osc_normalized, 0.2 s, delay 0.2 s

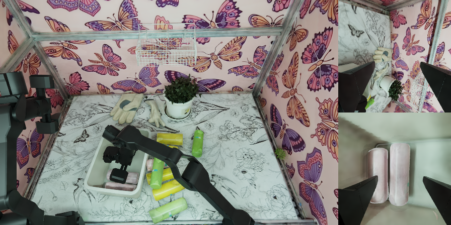R 227 152 71, -17 29 -94, 97 -14 -22, 82. L 357 340 375, 78 -2 -62, 62 -3 78, 86. Camera -121 -52 883, 63 0 -77, -2 -100 -1

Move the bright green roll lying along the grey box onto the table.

[0.012, -0.013, 0.073, 0.000, 0.000, 0.000, -0.87, 0.000, 0.000, 0.000, 0.000, 0.000, 0.000, -0.99]
